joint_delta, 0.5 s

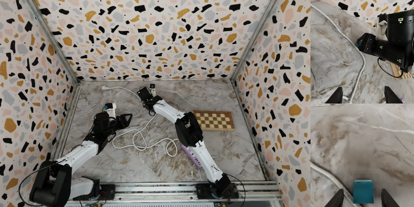R joints 38 147 125 -35 28 36, 529 13 44, 67 -7 -74, -10 -99 1, 53. L joints -16 74 31 17 18 -36, 351 153 152, 75 -53 -41, -17 -75 64, 59. Camera -122 -4 964, 57 0 -82, -1 -100 -1

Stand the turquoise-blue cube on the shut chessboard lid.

R497510474545489488501 L500500500500500500499
